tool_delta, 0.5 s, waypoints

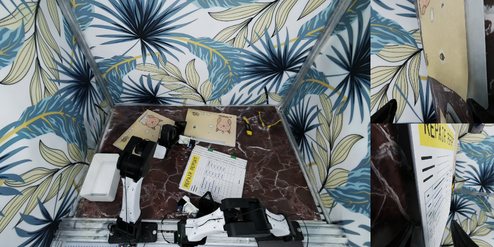R 92 843 235, 28 39 88, 14 -92 36, 50. L -18 831 609, 49 37 79, -19 93 -31, 92. Camera 896, -1 79 62, 100 1 0

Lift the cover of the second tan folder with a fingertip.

R500500500500500500501 L500519507500500500501
